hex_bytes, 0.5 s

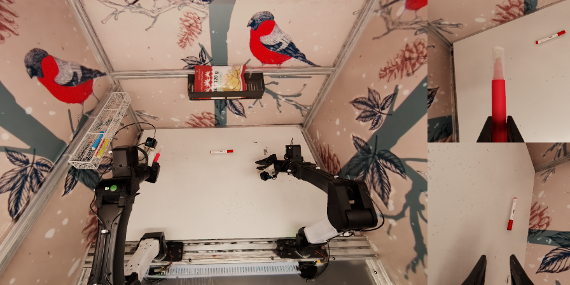R 220 762 476, -76 53 39, -27 -79 55, 28. L -245 572 364, 4 68 73, 96 19 -23, 14. Camera 881, -1 77 64, 100 1 0

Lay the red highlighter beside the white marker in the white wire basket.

7FD801800805806801B2A8F71F05DA9E18536EEFFF
